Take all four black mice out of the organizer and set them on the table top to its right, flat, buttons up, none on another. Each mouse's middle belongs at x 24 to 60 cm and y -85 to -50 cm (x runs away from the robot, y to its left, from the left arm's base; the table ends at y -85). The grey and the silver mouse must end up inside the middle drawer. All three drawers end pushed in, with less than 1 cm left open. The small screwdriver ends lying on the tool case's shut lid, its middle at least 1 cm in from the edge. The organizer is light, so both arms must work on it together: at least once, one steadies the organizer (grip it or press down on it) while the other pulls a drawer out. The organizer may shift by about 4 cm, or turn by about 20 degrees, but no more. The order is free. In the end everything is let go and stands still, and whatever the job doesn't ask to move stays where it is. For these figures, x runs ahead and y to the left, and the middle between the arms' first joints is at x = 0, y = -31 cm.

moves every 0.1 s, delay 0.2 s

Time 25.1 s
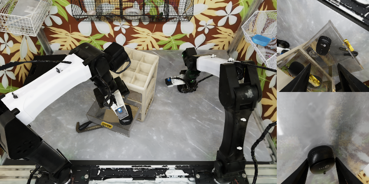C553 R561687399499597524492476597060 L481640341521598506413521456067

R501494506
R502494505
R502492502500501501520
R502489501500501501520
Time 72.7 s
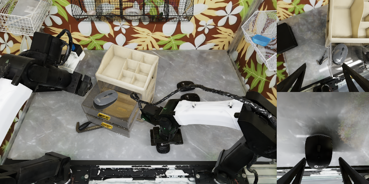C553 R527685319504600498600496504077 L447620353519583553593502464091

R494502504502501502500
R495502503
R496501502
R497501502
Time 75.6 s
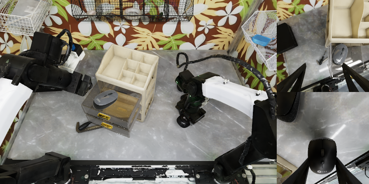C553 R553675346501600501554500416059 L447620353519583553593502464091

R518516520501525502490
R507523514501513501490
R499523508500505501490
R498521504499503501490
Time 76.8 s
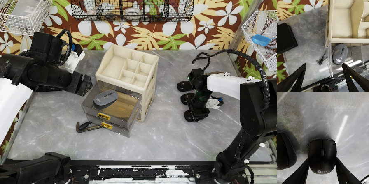C553 R563686356503600498516498401059 L447620353519583553593502464091

R499497500501500501518
R499497500
R499497500
R499497500
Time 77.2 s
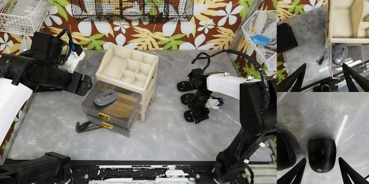C553 R563686356503600498516498401077 L447620353519583553593502464091

R499497500
R499497500
R499497500
R499498500
R499498500
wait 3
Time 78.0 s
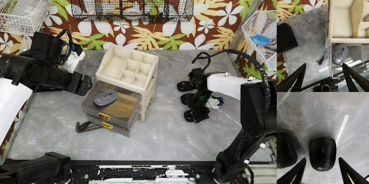C553 R563686356502600499516499401077 L447620353519583553593502464091

R500491499 L502508504496500501500
R500481499 L504517508493500503500
R499467500499499500500 L505527513489500505500
R498457502500497500500 L506531514487500505500
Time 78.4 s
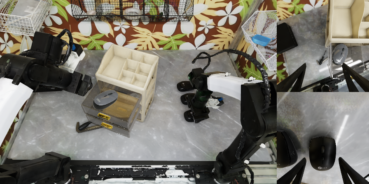C553 R563685356502600499516498401077 L447621353519583552593502463091

R494458497500482500500 L503532514488500505500
R490465487499466499500 L500528511491500504500
R485473481498453499500 L496521507495500502500
R484477481499446499500 L493517505
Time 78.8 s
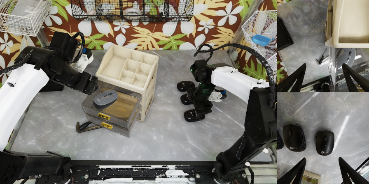C553 R562673357501600502523501403077 L449632358515591539593501463091

R484478484500444500500 L491515504
R484477486502442500500 L493514504
R483476488503441500500 L497513502
R483476488503441500500 L499511502
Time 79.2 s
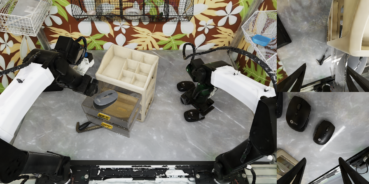C553 R557667350500600501567501425077 L447639360513593535593501464091

R483476488503441500500 L503506500
R483477488504441501500 L505500498
R483477488504441501500 L509496496503501499500
R482477488505441501500 L510495495
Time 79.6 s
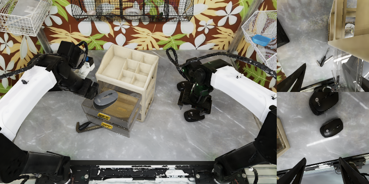C553 R552661345498600503596503473077 L446643360512593535593501464091

R482477488506440501500 L511496493
R482477488506440501500 L510497493
R482477487507441500500 L510497492
R482476488508441500500 L511497492501498501500
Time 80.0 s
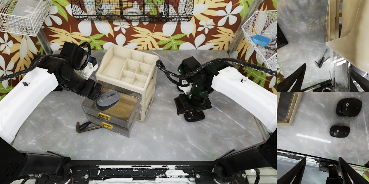C553 R548655340495600505596503529077 L450643360514592536592501462091

R482477488508441500500 L511497492
R483477488509442500500 L511497492501497501500
R483477488510442500500 L505497494500497500500
R483478488510442500500 L500497496500497500500
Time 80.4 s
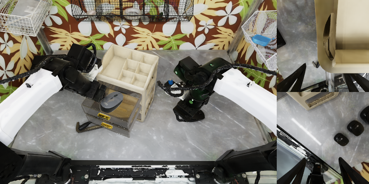C553 R543649336491599508565500576077 L455643358513592536592502461091

R483477488511442499500 L497497497500497500500
R483477489512442499500 L497497497
R483478488513442499500 L497497497
R484478488513442498500 L497497497
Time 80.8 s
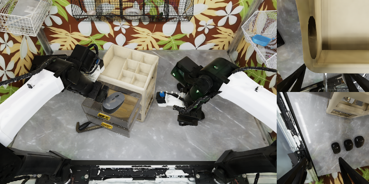C553 R539643331486599510514492599077 L456643357513592537592502462091

R484478488514443498500 L498497497
R484478489515443498500 L498498497
R484478489516443497500 L499498498
R485477489517444497500
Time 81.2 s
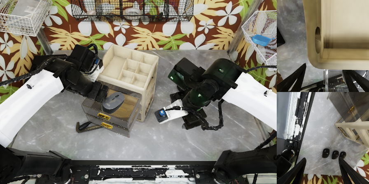C553 R534637326481598511459482589077 L455642357512592537593502463091

R486479490517448497500
R488481491516452497500
R491487495511467498500
R494491499507480499500
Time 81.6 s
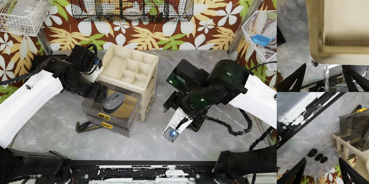C553 R530631322476596514419473553077 L455642356512592536593503464091

R496495502504490500500
R496495502503494500500
R496495502502497501500
R496495502502498501500
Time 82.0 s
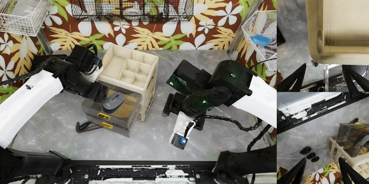C553 R529630321475596514410472533077 L455642356512592536593503464091

R496496501
R497498501
R498500501
R498501501
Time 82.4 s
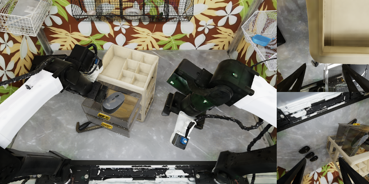C553 R529629321474595515409470530077 L455642357512592537593503463091

R498501501
R498501501
hold
hold
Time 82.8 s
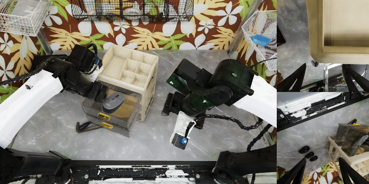C553 R528629321474595515409471530077 L455642357512592537593503463091

hold
R492497504 L499492501
R486494507499501501500 L498484501
R472490513498503502500 L497474501
R464488517496505502500 L495472499
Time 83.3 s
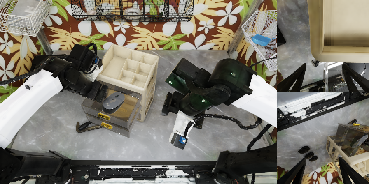C553 R527628322474595515409470530077 L455640357512592538593503464091

R455486520495506503500 L488467491496500502500
R451487520494507504500 L481463484495500502500
R449490519493507505500 L460475481498495500500
R449492518493507506500 L444491480501490499500
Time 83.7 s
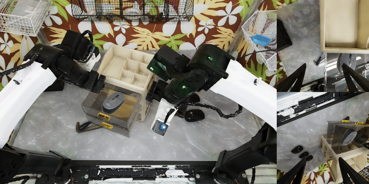C553 R514623330472595516411468533077 L454627358513590542593503465091

R447496519493507507500 L432510480505485497500
R445499520493507508500 L434517483510484496500
R447504518494507509500 L440519490515484496500
R450507517494507509500 L445517498519485496500
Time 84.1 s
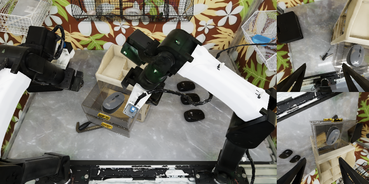C553 R495620339465592516417462540077 L434622352506587548598502482091

R461507512495505508500 L450514504521488498500
R467504510496504508500 L452510506523489500500
R481503504496503505500 L464506508521494502500
R489501500497502504500 L473502509518497503500
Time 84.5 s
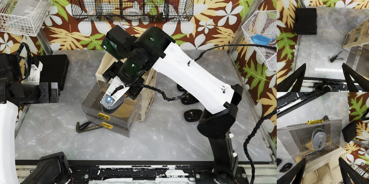C553 R480622345459590516422457545077 L413628346494579561600500509091

R494501498497501503500 L487497511513502503500
R495502498497500502500 L496497511509505502500
R496502498497500501500 L500498509506505501500
R497503498 L501501507504504501500
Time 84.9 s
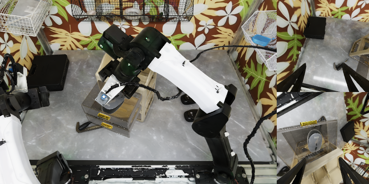C553 R477622346457589516424455547077 L404629345487569571598500518091

R497503498 L501503505502503500500
R499504498 L501503504502503500500
R499504499 L501502503
R500504500 L500501502
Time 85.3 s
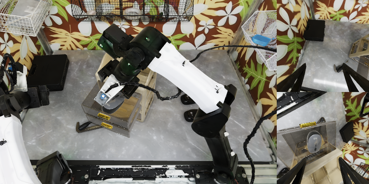C553 R476621346456588515425454548077 L404629347488566574599500516091

R500504500
R500502500
hold
hold
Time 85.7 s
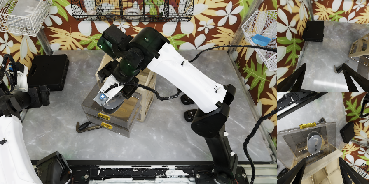C553 R476622345456589514425455548077 L405629347490565575599500514091

hold
R502498500
R502498500
R501498500
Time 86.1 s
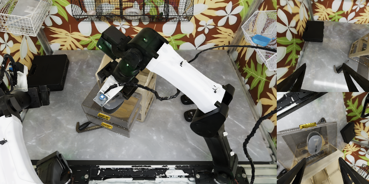C553 R476623345457589514425456549077 L405629348490565575599500514091

R501498500
R501498500
R501498500
R500510500497502497500
R500521500494504494500
R499535500490506490506
R498542500488507488506
R499534499490506490500
R499528498492504492500
R500521498494502494500
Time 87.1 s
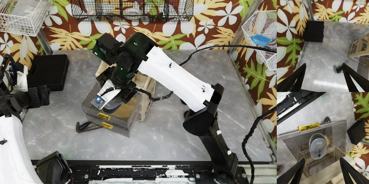C553 R475632346466594509424467555083 L405629347490565575599500514091

R499514498496501496500
R498515498496501496500
R498515498496501496500
R498515498497500496500
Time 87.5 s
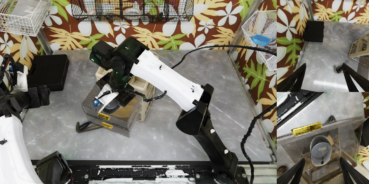C553 R475638346472596505423474559083 L405629347490565575599500514091

R498513498497500497500
R498512497497500497500
R498512497498500498500
R498514497498500498500
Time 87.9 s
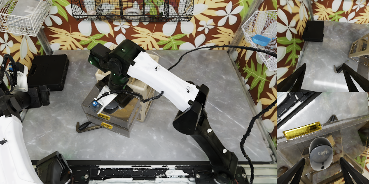C553 R474641346474597503423477560083 L405629347490565575599500514091

R498515496498500498500
R498506499
R499501501
R499502501
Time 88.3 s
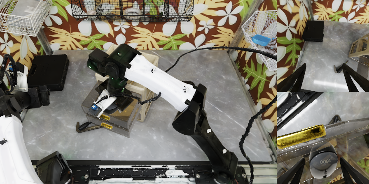C553 R474645345477597501422481560083 L405629347490565575599500514091

R499502501
R499502501
R499502501
R499502501
R499502501
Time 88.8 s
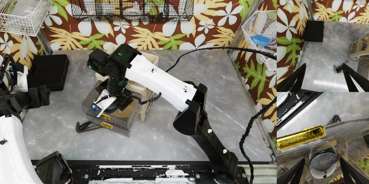C553 R474645345477597501422481560083 L405629347490565575599500514091

R499502501
R499502501
R499502501
R499502501
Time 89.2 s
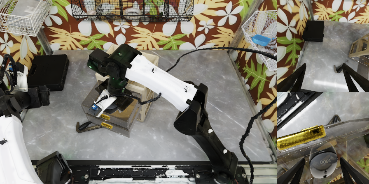C553 R474645345476597501423480560083 L405629347490565575599500514091

R499502501
R499502501
R499502501500500500460
R499502501500500500460
R500500500499500499460
R501500499499500499460
R501500499499500499460
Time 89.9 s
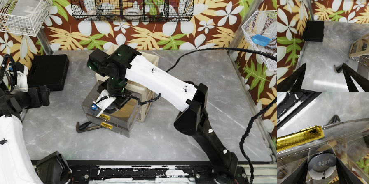C553 R474646345476597502423480560062 L405629347490565575599500514091

R503500498499500499460
R503500498
R503500498
R503500498
R502500498
R502500498
R502500498
R502500499
R502500498
R502500498
R502500498
R502500499
